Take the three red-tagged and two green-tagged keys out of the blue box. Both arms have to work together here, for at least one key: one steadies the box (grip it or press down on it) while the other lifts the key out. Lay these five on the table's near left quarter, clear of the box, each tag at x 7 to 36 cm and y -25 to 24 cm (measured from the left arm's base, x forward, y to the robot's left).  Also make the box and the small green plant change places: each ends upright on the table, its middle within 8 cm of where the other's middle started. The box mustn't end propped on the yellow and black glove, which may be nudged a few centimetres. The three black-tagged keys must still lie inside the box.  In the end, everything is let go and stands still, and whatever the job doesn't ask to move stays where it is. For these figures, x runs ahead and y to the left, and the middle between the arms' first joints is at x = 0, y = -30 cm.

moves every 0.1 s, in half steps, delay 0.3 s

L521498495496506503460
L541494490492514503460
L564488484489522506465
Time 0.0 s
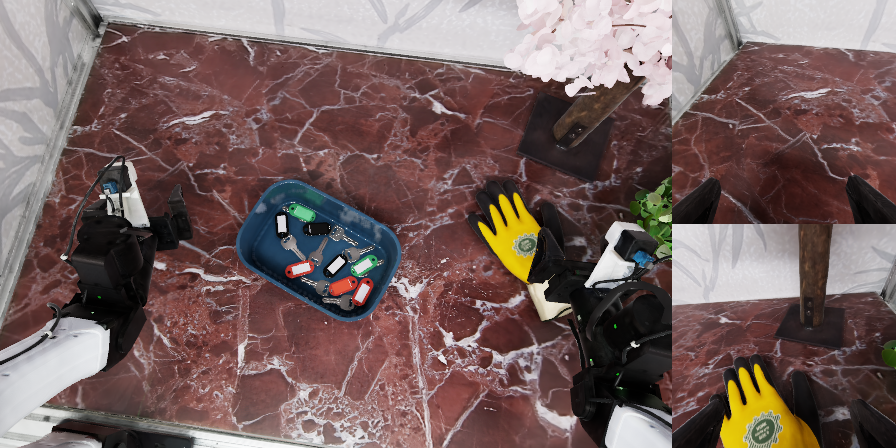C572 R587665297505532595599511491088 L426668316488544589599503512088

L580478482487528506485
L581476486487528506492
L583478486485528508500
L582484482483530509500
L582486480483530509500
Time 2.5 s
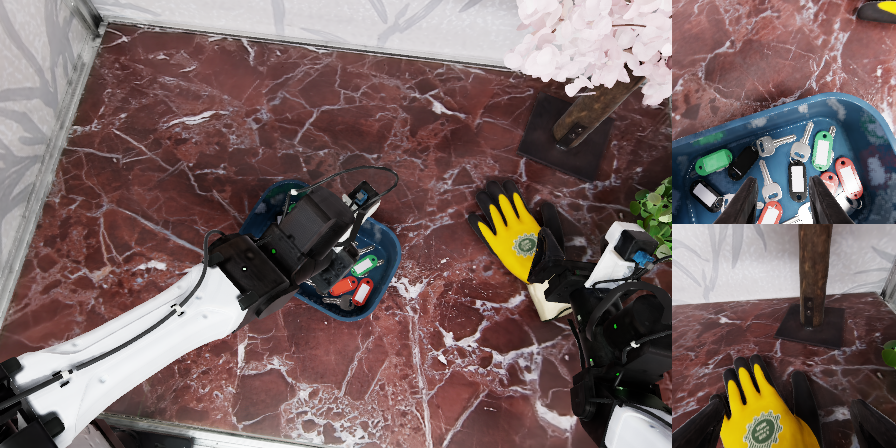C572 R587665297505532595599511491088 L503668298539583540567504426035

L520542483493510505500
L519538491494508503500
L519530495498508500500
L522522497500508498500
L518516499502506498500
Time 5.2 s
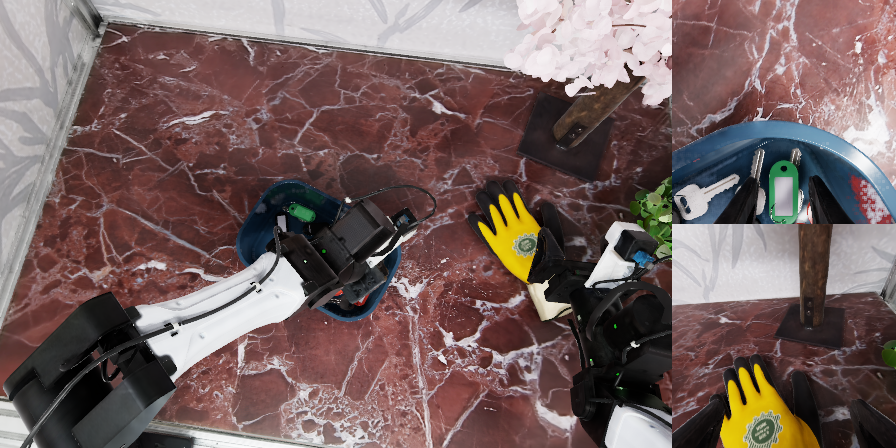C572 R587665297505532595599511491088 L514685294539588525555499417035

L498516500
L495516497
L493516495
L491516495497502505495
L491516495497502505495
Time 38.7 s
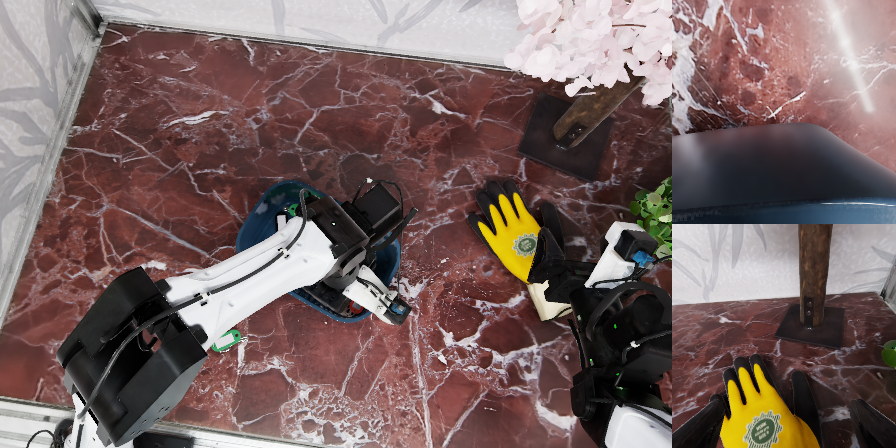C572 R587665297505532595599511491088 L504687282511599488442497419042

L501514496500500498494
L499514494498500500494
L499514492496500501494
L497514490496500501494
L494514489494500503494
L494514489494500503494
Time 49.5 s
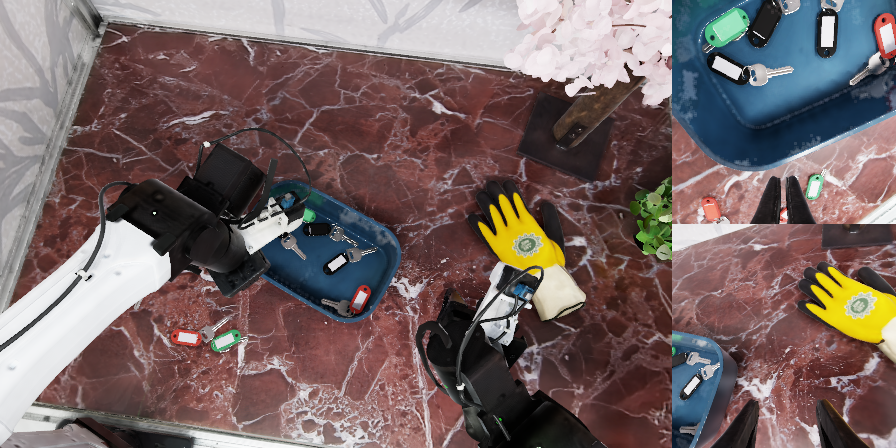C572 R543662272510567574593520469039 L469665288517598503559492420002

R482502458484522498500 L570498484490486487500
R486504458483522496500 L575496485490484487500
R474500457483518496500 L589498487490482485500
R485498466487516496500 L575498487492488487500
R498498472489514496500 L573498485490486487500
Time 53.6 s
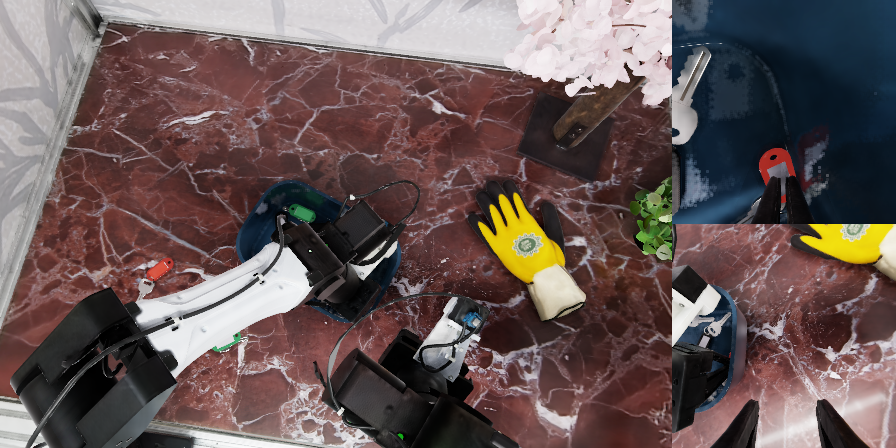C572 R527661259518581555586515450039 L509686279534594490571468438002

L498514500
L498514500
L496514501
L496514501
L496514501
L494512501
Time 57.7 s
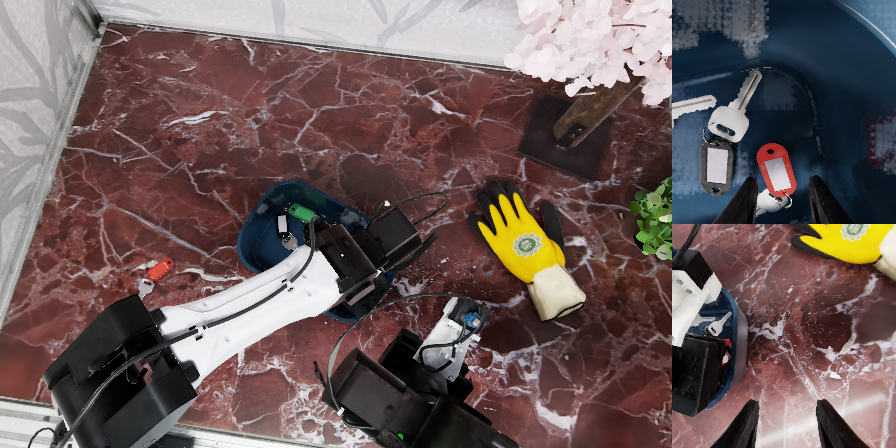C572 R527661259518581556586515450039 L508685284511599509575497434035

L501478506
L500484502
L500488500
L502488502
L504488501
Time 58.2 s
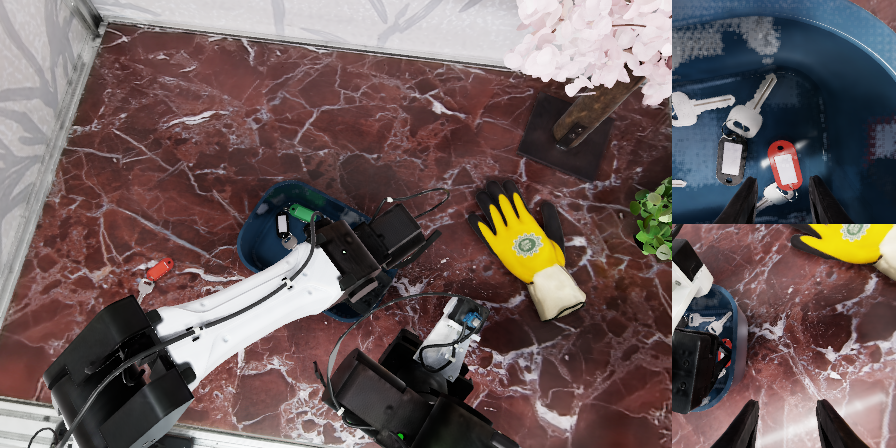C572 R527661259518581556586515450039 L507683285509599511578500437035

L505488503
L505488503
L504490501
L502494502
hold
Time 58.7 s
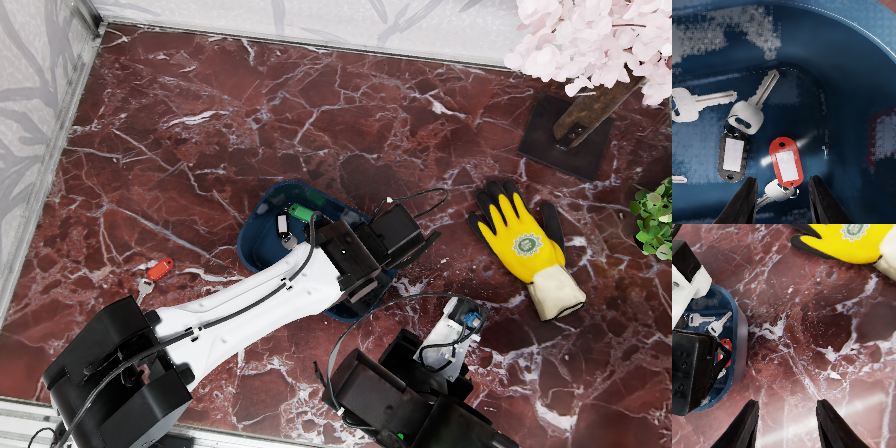C572 R527661259518581556586515450039 L507682285508599511578500437035

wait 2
L502514500
L504528499500498500500
L504538499
L500550498
L495558495
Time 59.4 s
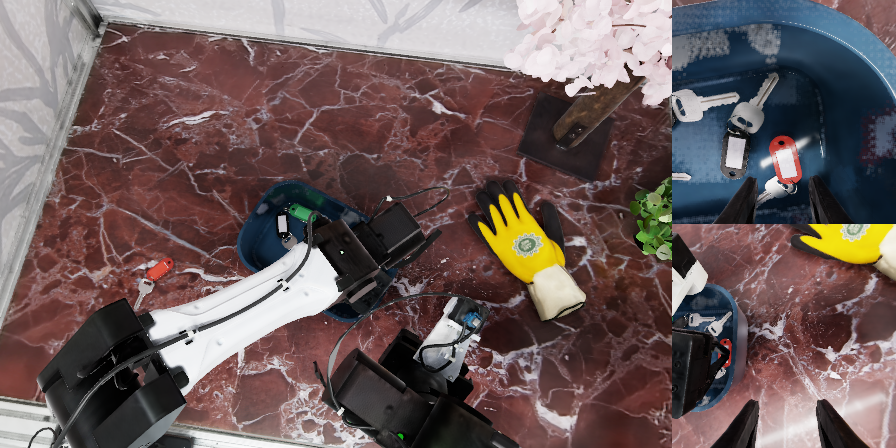C572 R527661259518581556586515450039 L507681286510599512578500437035

L491562491497498507500
L491556491495498507500
L491552491495498507500
L489548492495500509500
L488546490495500509500
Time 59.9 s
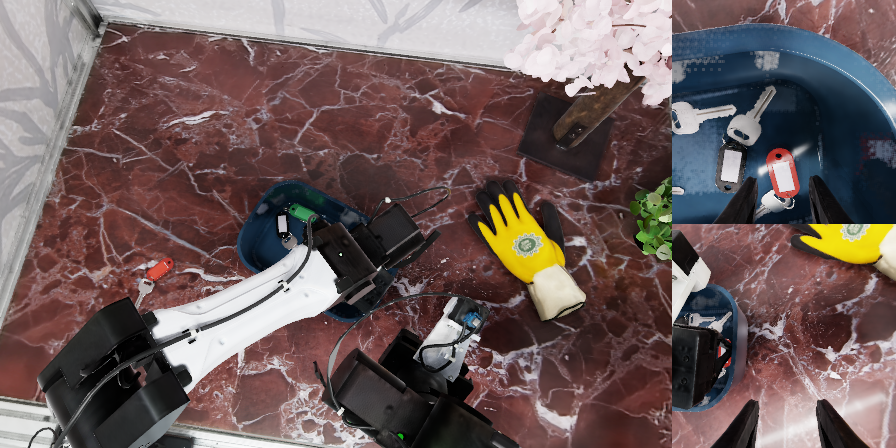C572 R527661259518581556586515450039 L509683287513598514578499438035

L486546488493500509495
L486546488493500509495
L486540490495500509494
L493524493497500507494
L497510496498500502494
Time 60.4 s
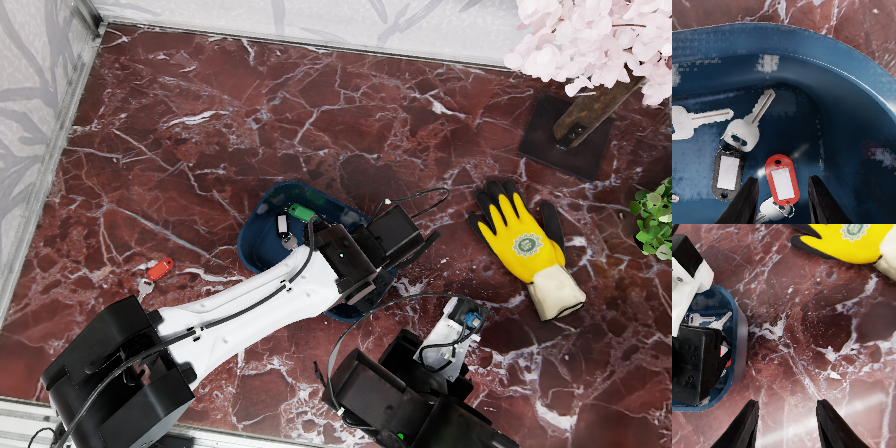C572 R527661259518581556586515450039 L509685287512598514578499438032

L497510496498500502494
L495510497498500502494
L495510497498500502494
L493510497498500502494
L493510497498500502495
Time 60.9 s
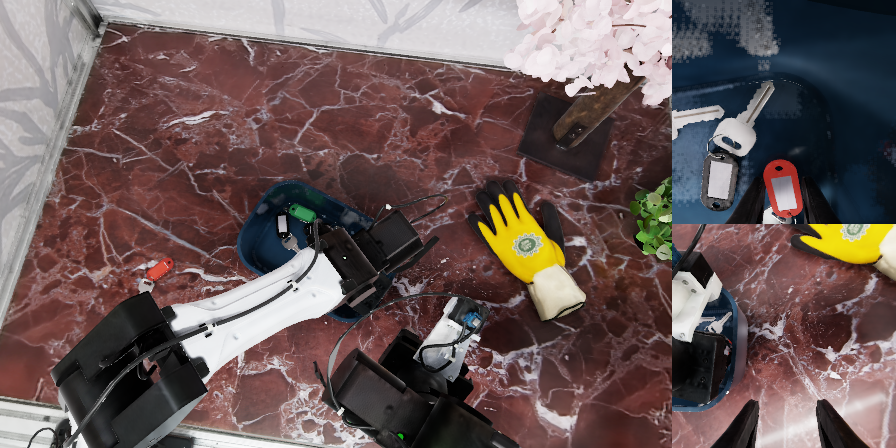C572 R527661259518581556586515450039 L508687286510599513578500438023

L493510497498500502495
L493488497498500502507
L493466497
L495436497
L496408499
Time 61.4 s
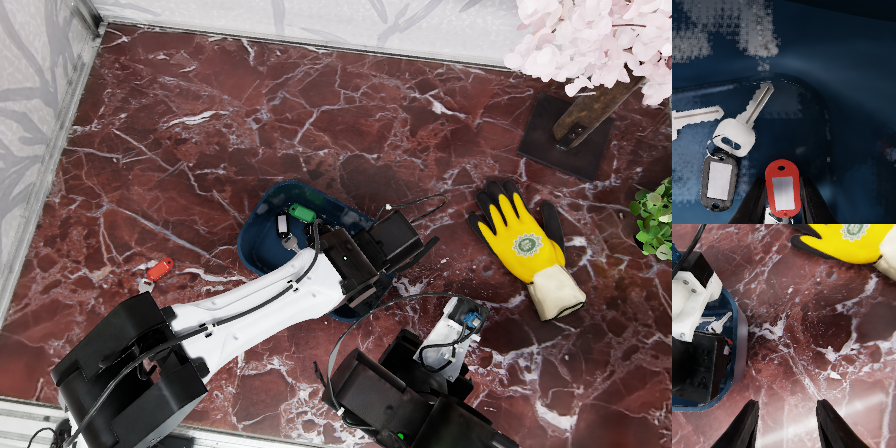C572 R527661259518581556586515450039 L508687286511599513578500438022

L497374508
L498350514503500493500
L488336516505500493500
L480326515505500493500
L477358511505500493500
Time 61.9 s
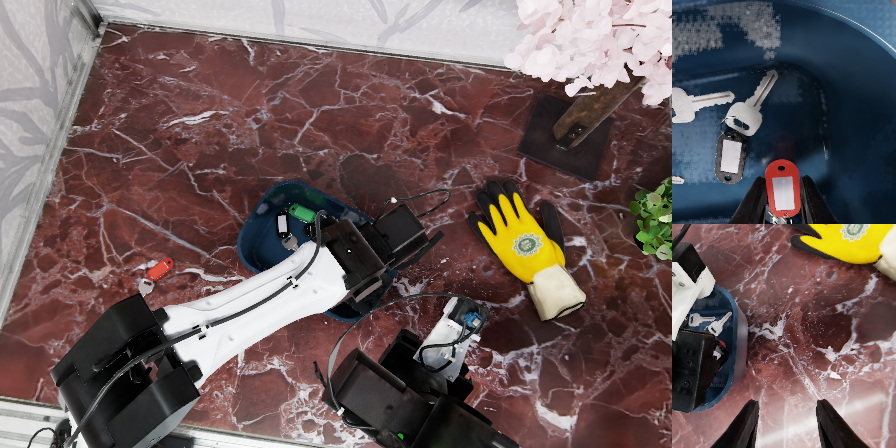C572 R527661259518581556586515450039 L507682285506599510578502438022

L477384505503502493500
L475408498501504496500
L484422498503504495500
L494428501505504491500
L496436503506504489500
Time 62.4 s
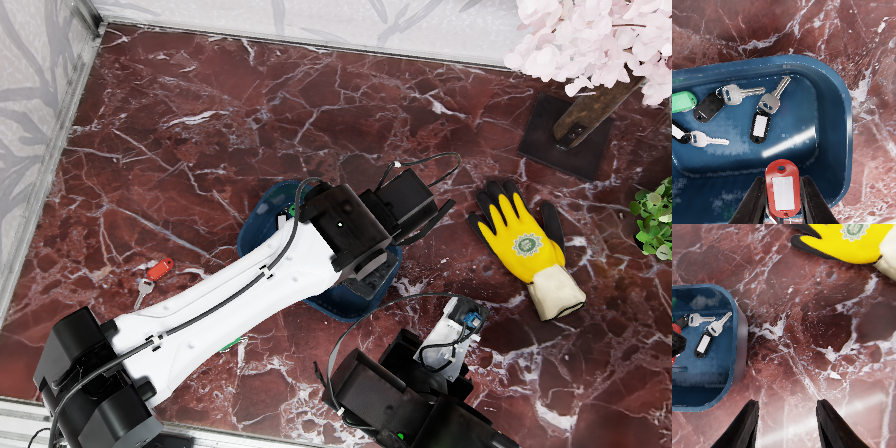C572 R527661259518581556586515450039 L506664288506599510580502439022

L498438502506504489500
L501438504506504489500
L501438504506504489500
L503442506508502489500
L501454504506502489500
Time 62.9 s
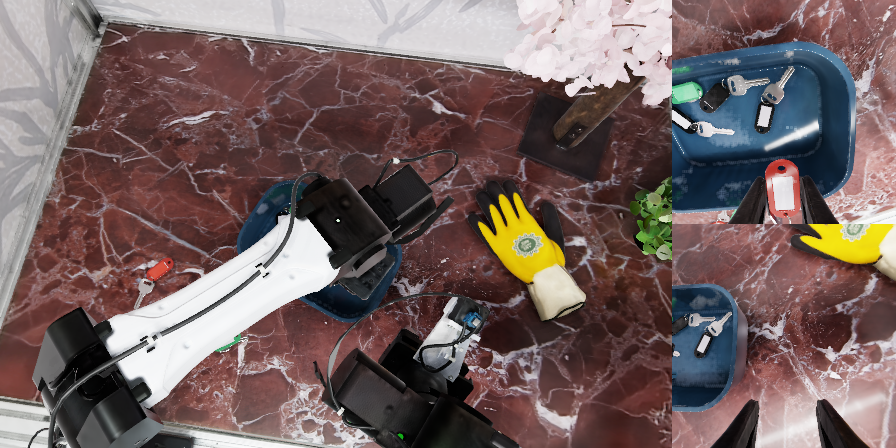C572 R527661259518581556586515450039 L504663287504600509579502439022

L500476502503502493500
hold
L502510500
L502512500
L502512500
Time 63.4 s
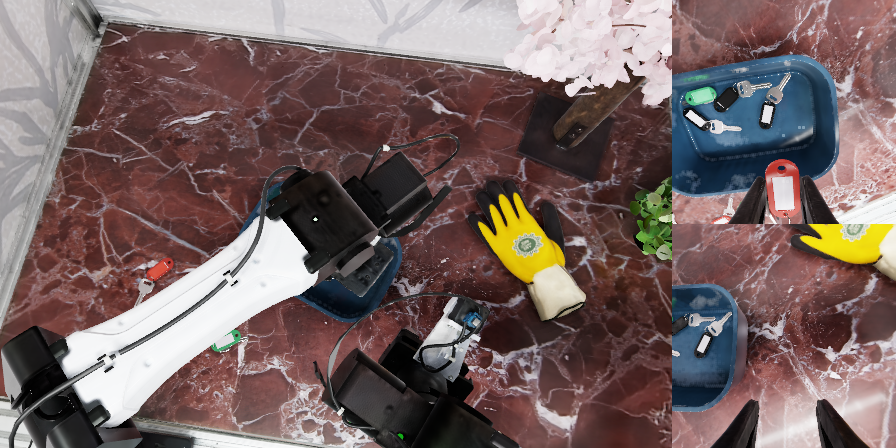C572 R527661259518581556586515450039 L504654288510599513578500438022

L502510500
L502510500
L502510500
L502510500
L502510500
L502510500
L502506500
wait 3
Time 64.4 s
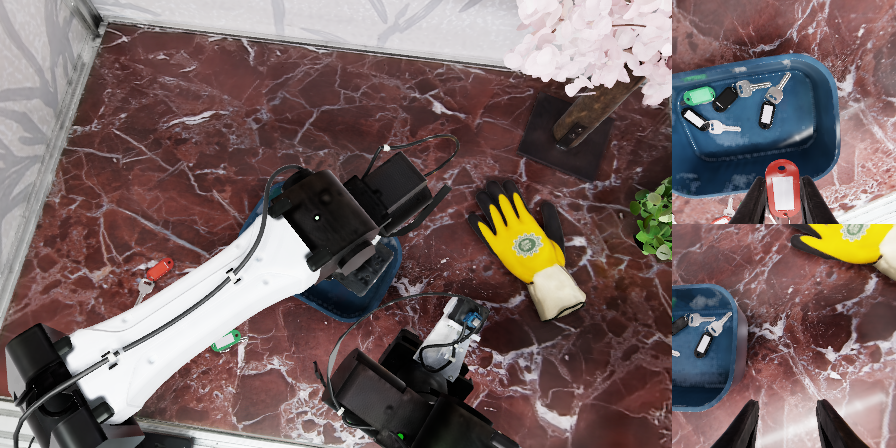C572 R527661259518581556586515450039 L504655288510599512578500438022

L479502509500506500500
L456502517500512500500
L431500524500520502500
L416486531502526498500
L416468533507532493500
L446464520509528491500
L448468518507530491500
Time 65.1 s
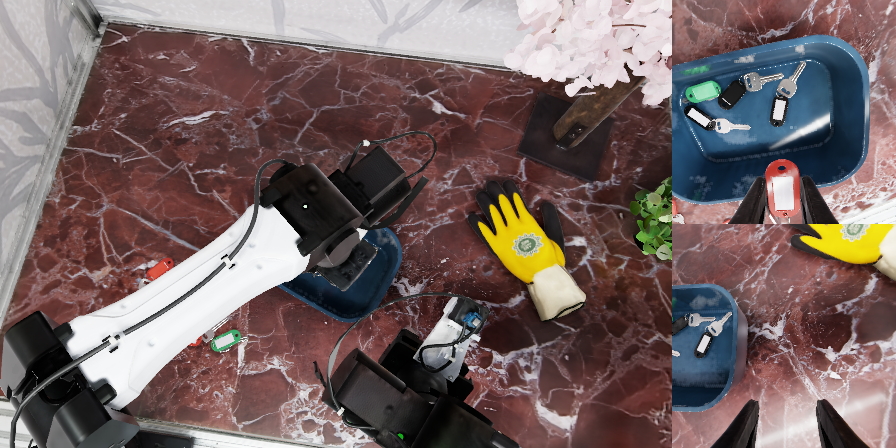C572 R527661259518581556586515450039 L497660291506599508576501435022

L442476521505532493500
L428482521503534495500
L438480519503526495500
R494504513 L440476519505530495500
R488508526500498500500 L438476517505534493500
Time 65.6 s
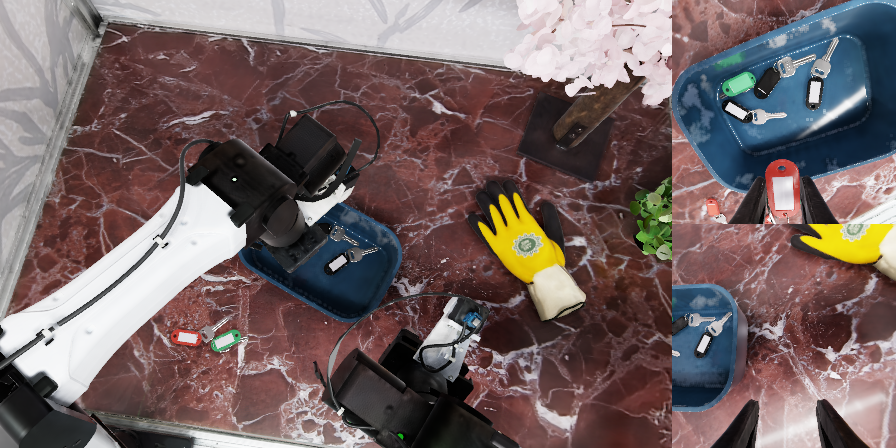C572 R527661259518581556586515450039 L484658296509599507565499424022

R483512537500496500500 L426478519503538493500
R483512535 L440478515503528495500
R471512549500492502500 L439478511503530495500
R461514564501490504500 L436480507503534495500
R455520581501488504500 L425480509501538496500
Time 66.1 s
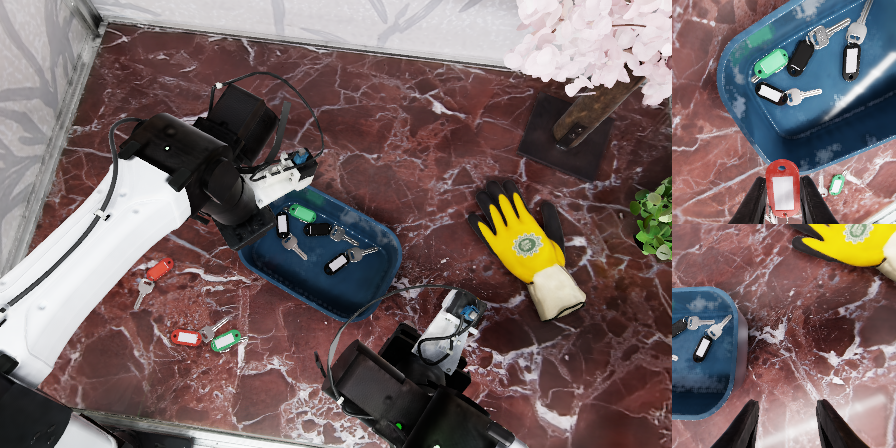C572 R527663261519581555586514450039 L469658303511599506555499416022

R461516564501488504500 L436480505501530496500
R463516552501488504500 L440480505501532496500
R464516544501488504500 L440480507499534496500
R467522547501490504500 L431480512499536496500
R471520539499492504500 L443482512501528496500
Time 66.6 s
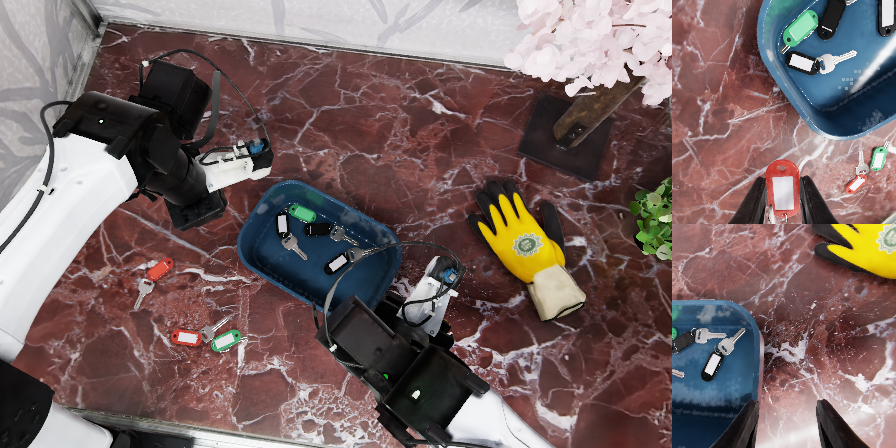C572 R524666272517581556587514453039 L455658308513599505542499409022

R476524528499494504500 L443488512499530496500
R477528520501496504500 L441494513495534497500
R480534517 L432492520495538495500
R484532513 L445492512497530494500
R489538508 L444496506497532496500
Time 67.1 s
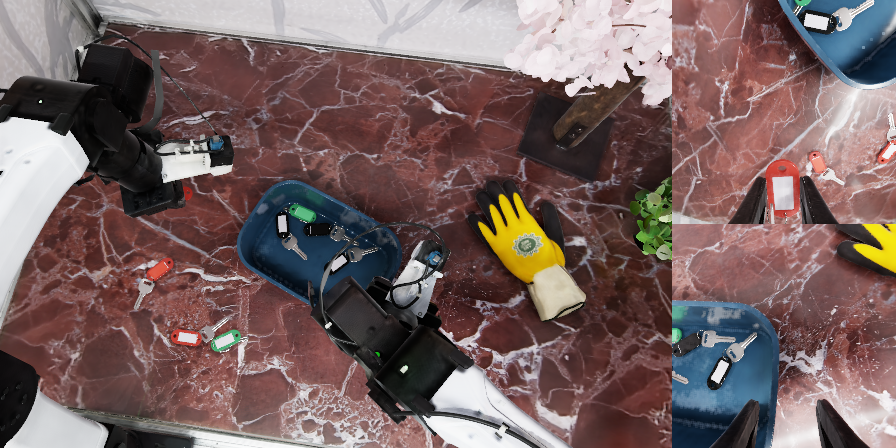C572 R521670277515581556589514456039 L442656312514599504527500404022

R490544503 L443500500495536495500
R492552503 L435502510495540495500
R490552503 L443528494495540495500
R490546503 L460550474495542495500
R490540503 L480564459495544495500
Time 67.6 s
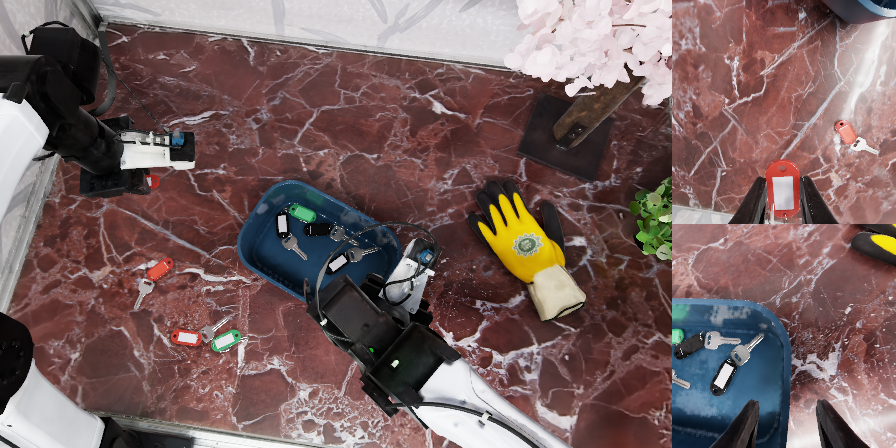C572 R519675279514581558589516457039 L428657317515599501510500401022

R492530501 L495566452499540496500
R494524501 L499560454505536495500
R494520499 L500544460510530497500
R496520499 L498522456514524496500
R497520496 L496512448514522498500
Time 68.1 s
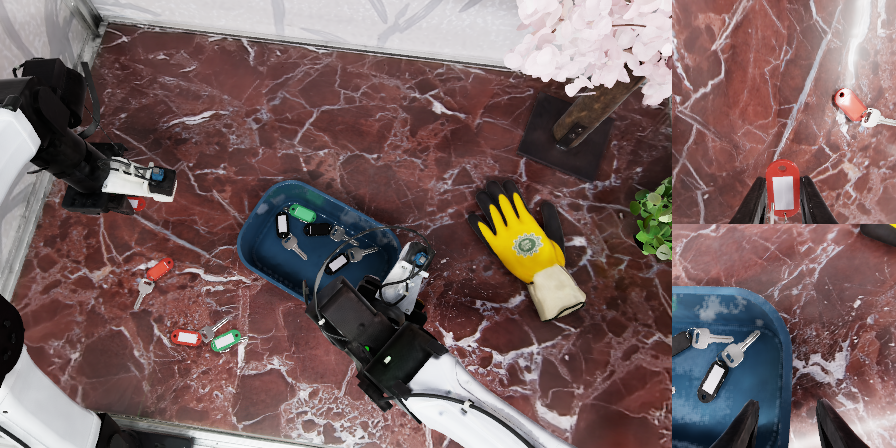C572 R518680279514581558589516457039 L420672311516598491488493401021

R497520496 L497510452510516499500
R497518496496498499486 L498518446506514497500
R498512498498498500486 L496518448506512499500
R500504500498498500487 L495520440506508499500
R500500500500498500494 L496522444506506499500
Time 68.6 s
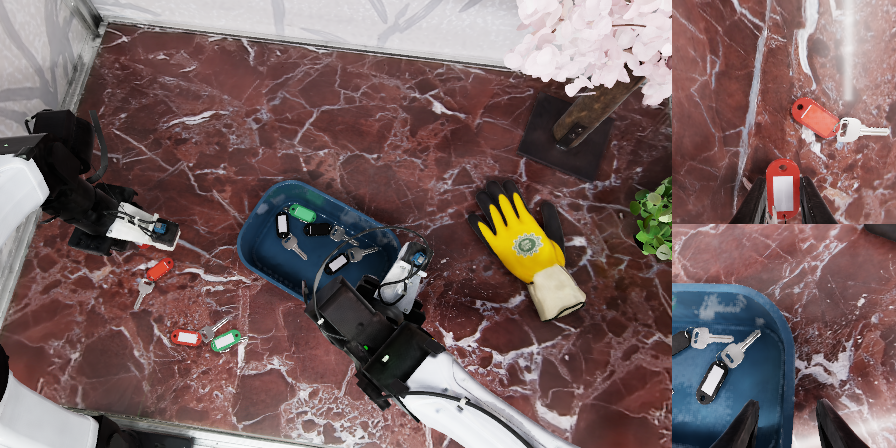C572 R518681279513581557589516457036 L420680300516598491475495403021

R502500498498500498492 L497518464508504499500
R503500495498500498495 L497514480506502499500
R503500495498500498494 L497502496506502501514
R504500497 L497500496504502499513
R504500497 L499498494502502500508
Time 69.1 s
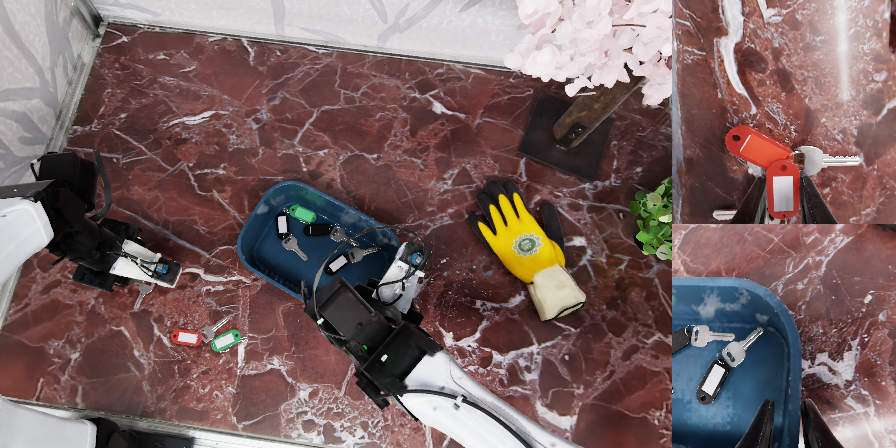C572 R517682280512581557589517458017 L420687289516598491471496404021

R503500495 L499496490
R503500495 L500496486
R504500497 L500494484
R504500497 L500470486
R503500495 L501444492
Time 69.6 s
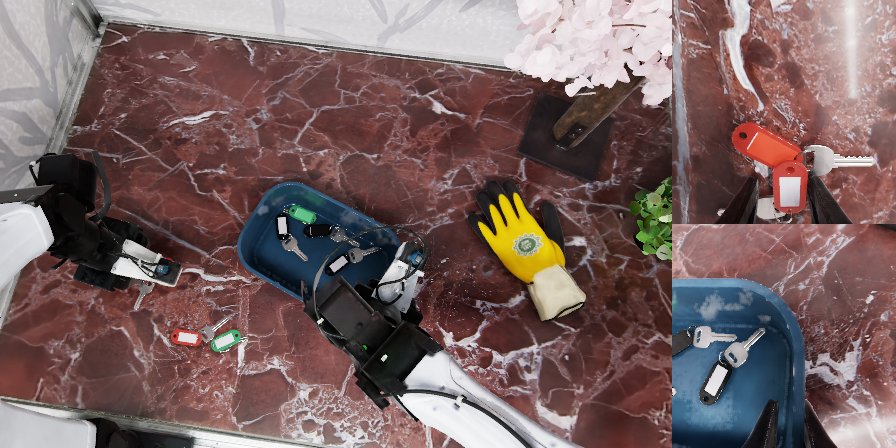C572 R517682280512581558589517458013 L420688290516599494471499404034

R502500498 L518424501500500502495
R502500498 L536416513501500504495
L551416517501500506494
R500500500500500500495 L565426513497498507494
R500500500500500500495 L567432512497496508494
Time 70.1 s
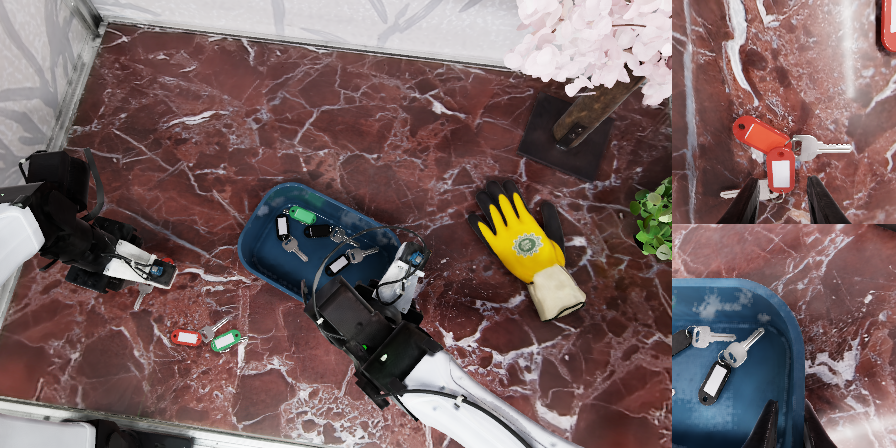C572 R517682280512581557589516458013 L420681289515599495470500405031

L567436514497494508494
R496498503 L548452509497492507494
R495498505 L550466513499490506494
R497498505 L561478513499490506494
R497498505 L574478523503492506494
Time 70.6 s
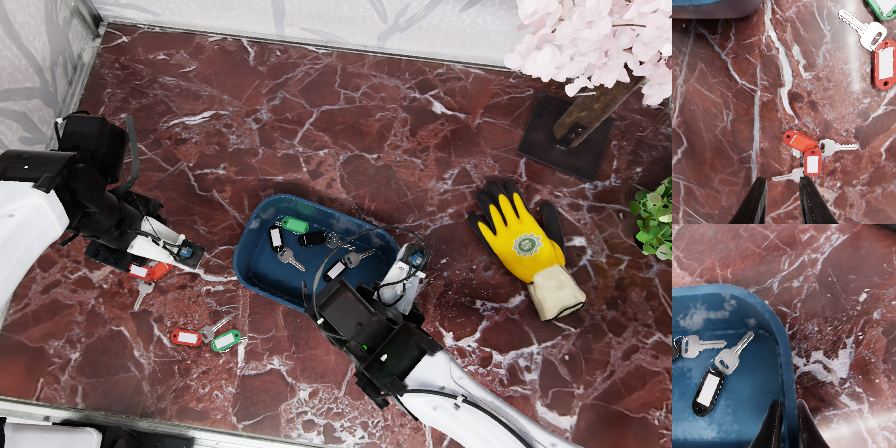C572 R518682279513582556589515457006 L434668295511599497465501406020

R497498505 L564486523503492504494
R498500502502500502493 L560496525505490503495
R498500502502500502493 L565506529507490503495
R498500502502500500494 L576510537510492503500
R498500502502500500494 L568506534512494500500
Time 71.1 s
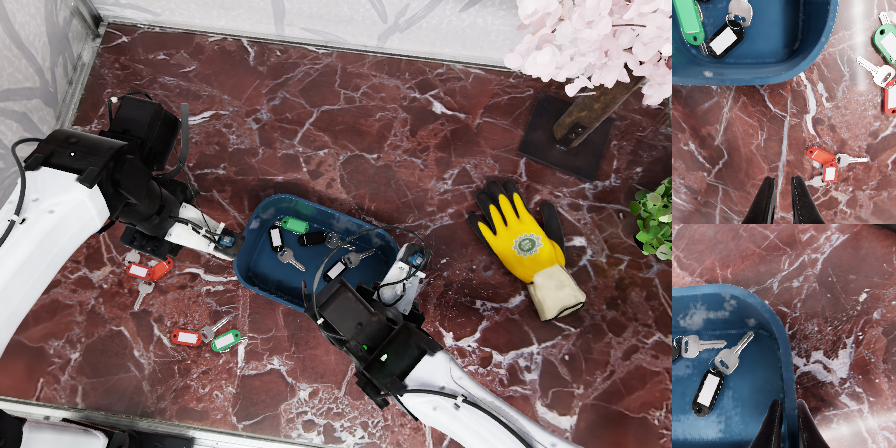C572 R518682279513582556589515457006 L446663298509600500464503407009

R498500502502500500494 L569504540514492500505
L573504546516492500505
L586508552518492499505
L575508542516494498505
L573508542516492498500
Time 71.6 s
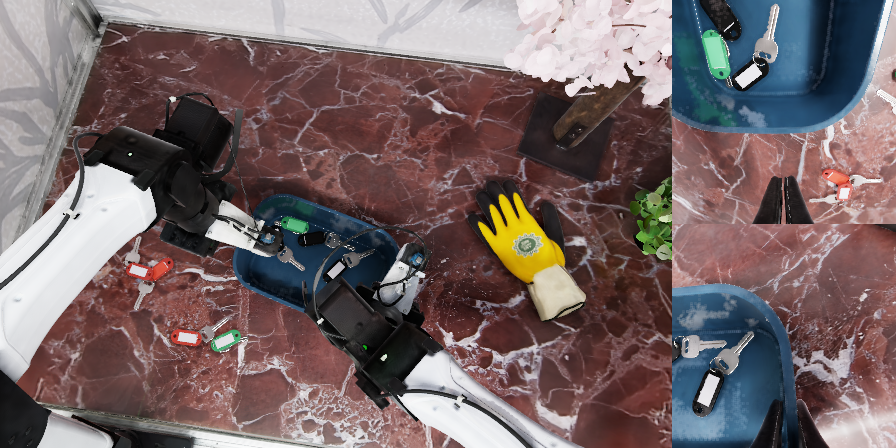C572 R518682279513582556589515457006 L458665300506600503464505407001

L575508545518492497500
L586510552520494497500
L575510544516494498500
L558522536514494496500
L541530532512492496500
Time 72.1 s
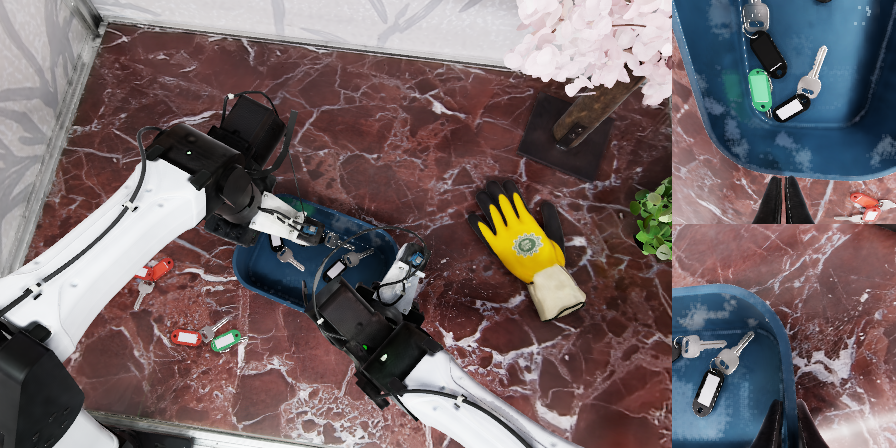C572 R518682279513582556589515458006 L472667306506599511464512408001

L535536529510492497500
L530540524508494499500
L529538518506496499500
L526532512506496497500
L520530509504496497500
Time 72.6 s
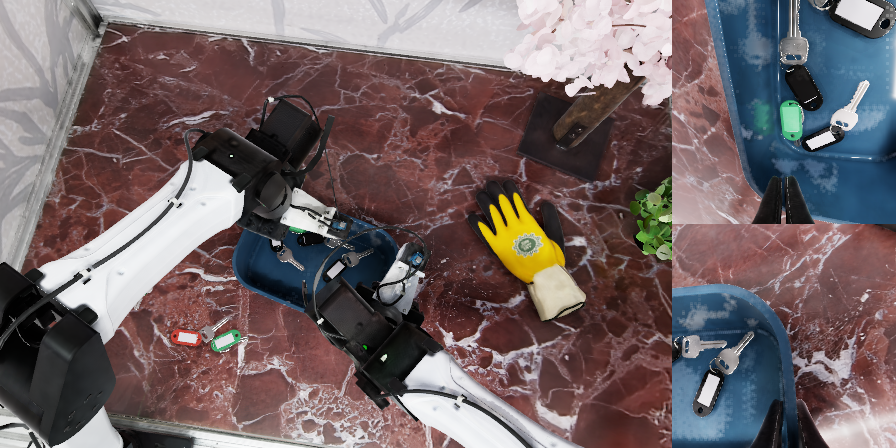C572 R517682279513582556589515458006 L480672310506598516464518408001

L515532508
L513532508
L513534506
L511532504
L511526504
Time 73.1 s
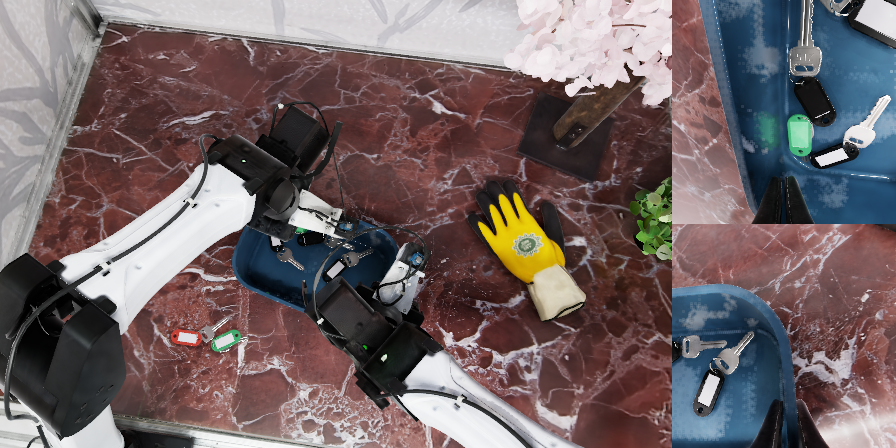C572 R517682279513582556589515458006 L482676311507598518464519409001

L513520504
L511516506
L511516504
L511516504
L510516503
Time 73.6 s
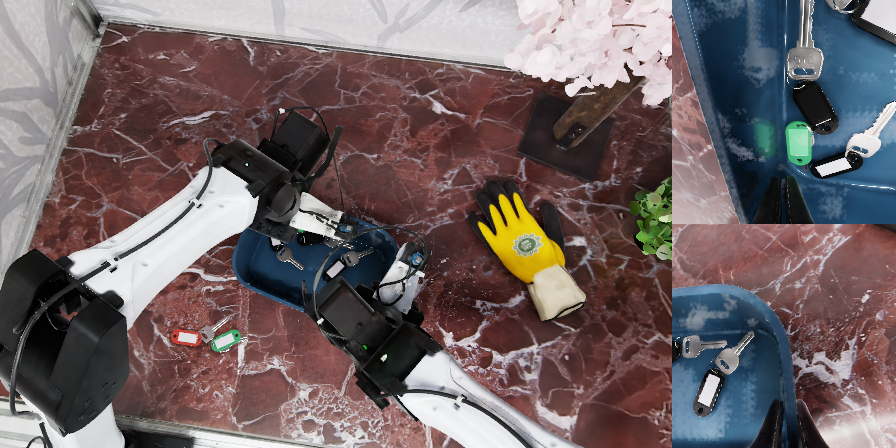C572 R517682279513581557589515458006 L482678311507598518464520409001

L508514503
L507506503
L504500501
hold
hold
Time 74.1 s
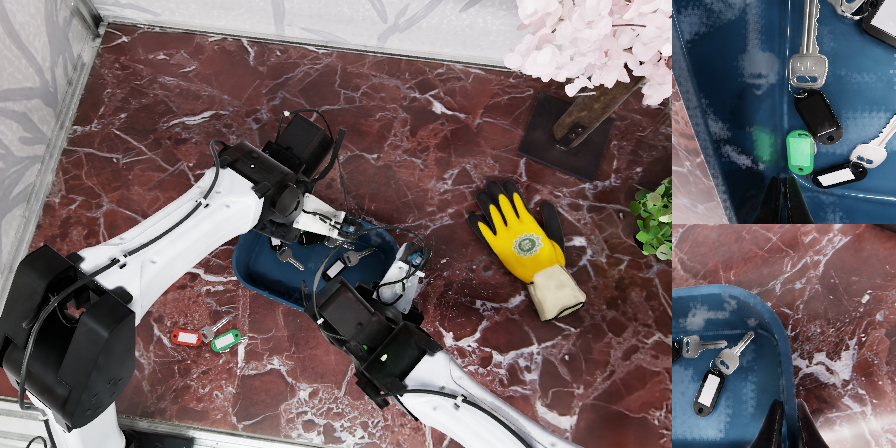C572 R517682279513581557589516458006 L483680312506598519465520408001

hold
hold
L497506494500494500500
L494514489500490500500
L492520485500486500500
L492520487500486500500
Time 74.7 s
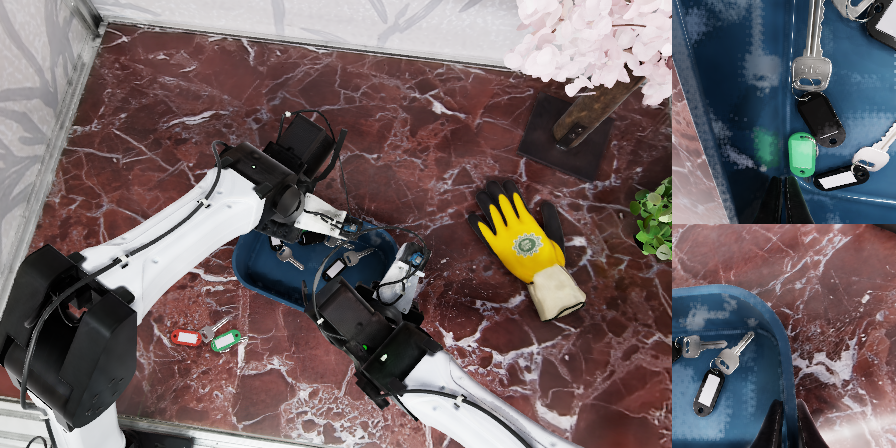C572 R517682279513581557589516458006 L483680312507598519466520408001

L495506497504488497500
L501502504506492497500
L501504504504496497500
L503506504
L500506502
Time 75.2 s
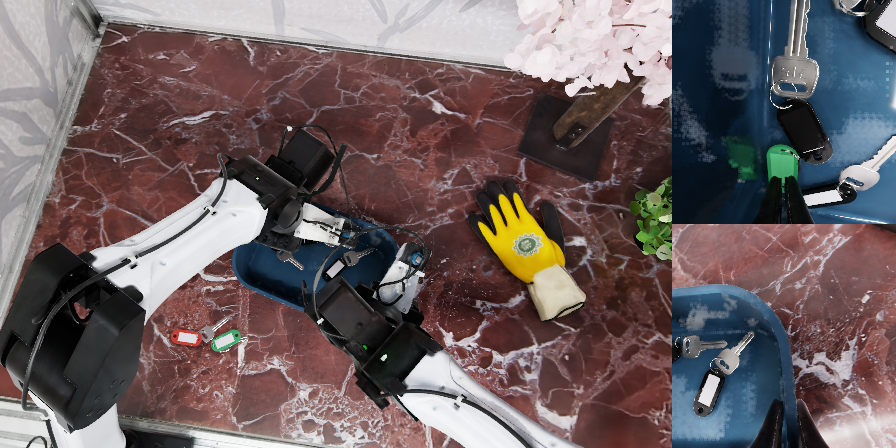C572 R517682279513581557589516458006 L482685309504598518472518406001

L500510500
L498516500
L500514500
L498514498
L497512496
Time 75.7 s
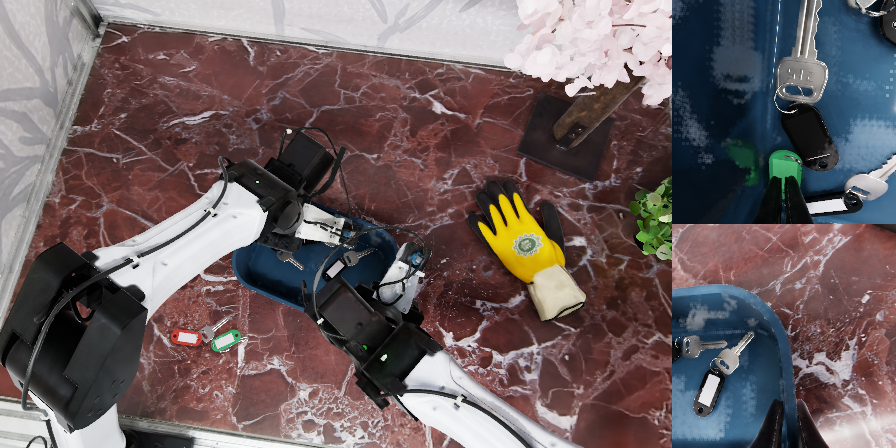C572 R517682279513581557589516458006 L482686310505598520474520406001

L495514497
L495512497
L497512496
L495512497
L495512497
L495512497
L495512495
L495512497
L495512495
L495510497
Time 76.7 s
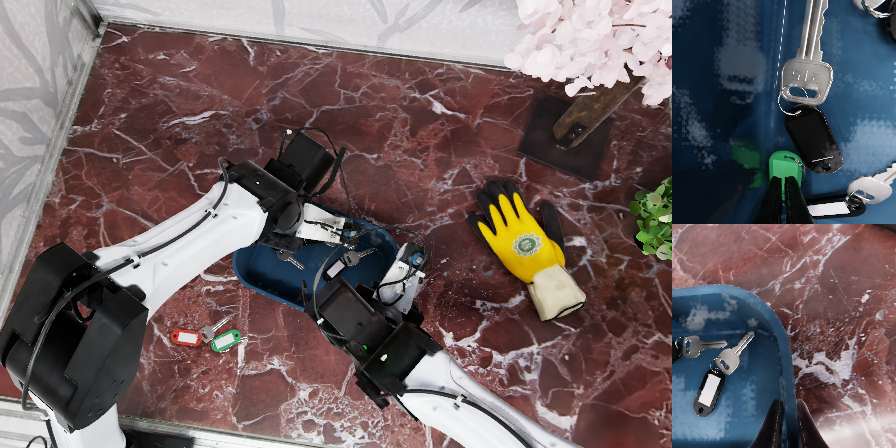C572 R517682279513581557589516457006 L483686310505598521474521406001

L495512495
L497508490
L498506486
L499506480
L500506476
L500506470
L501506464494500501500
L502506459492502501500
L503508453490502501500
L505506451488502502500
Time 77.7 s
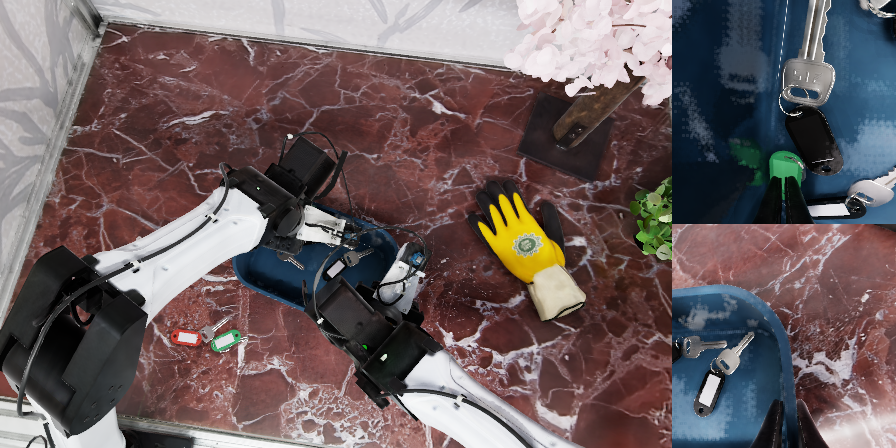C572 R517682279513581557589516457006 L483686310505597524475524406001

L502506447486502502500
L502506447486504500500
L500506445486504500500
L498506446486504502500
L498506448484504502500
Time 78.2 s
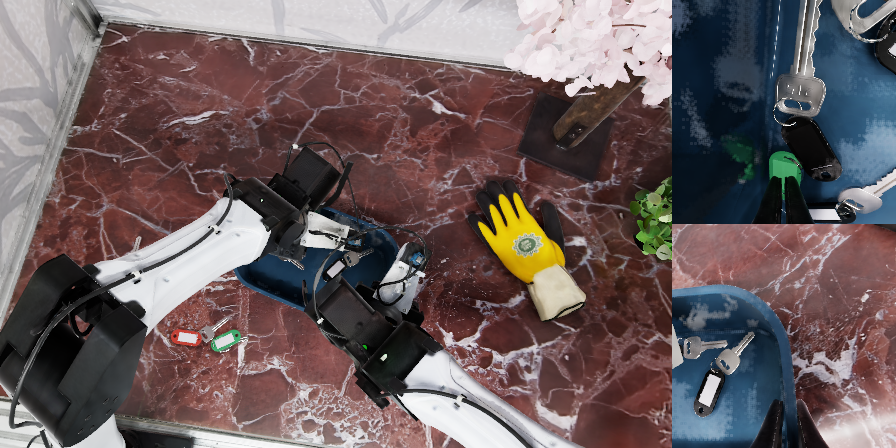C572 R517682279513581557589516457006 L484686308505596527475527407001

L495506454484502502500
L494506458484502502500
L490492471484502502500
L487476482484504502500
L487472484473504506533
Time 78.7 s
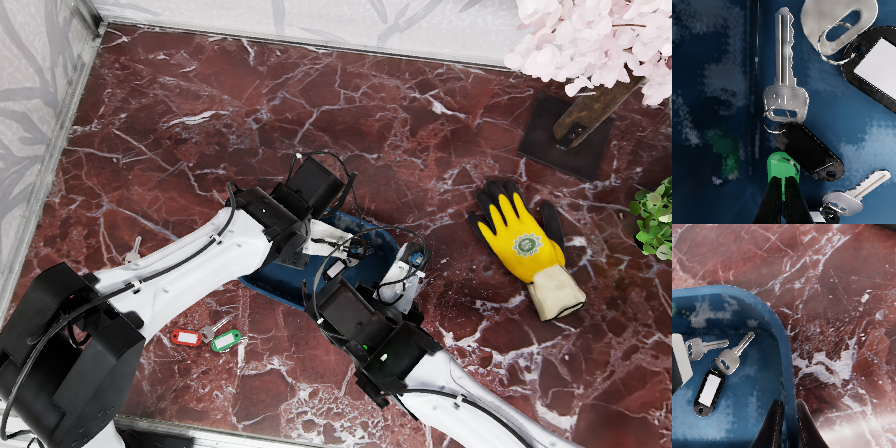C572 R517682279513581557589516457006 L485686305506596527475528407001

L490468487465504509533
L495468493461504510517
L490472489461504510500
L487474480465504509500
L486476476471504506500
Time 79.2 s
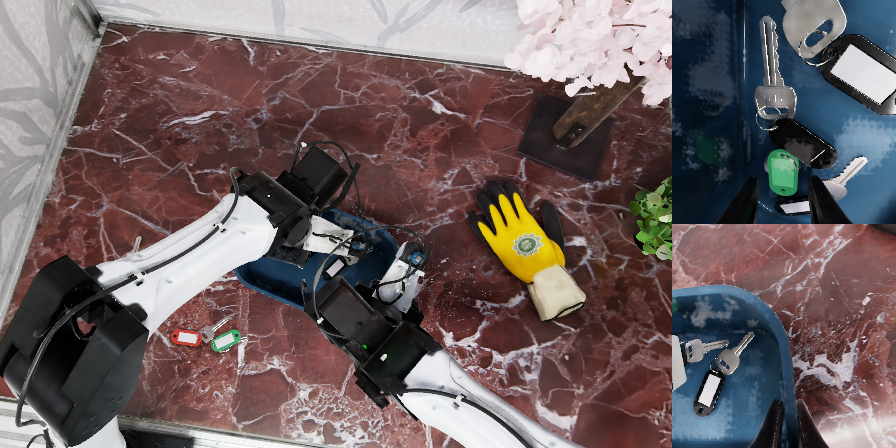C572 R517682280513581557589516458006 L485685305503599517475517405033

L487478478478504503500
L489478483486504502500
L493480491492504499500
L495480497494504499500
L500480500
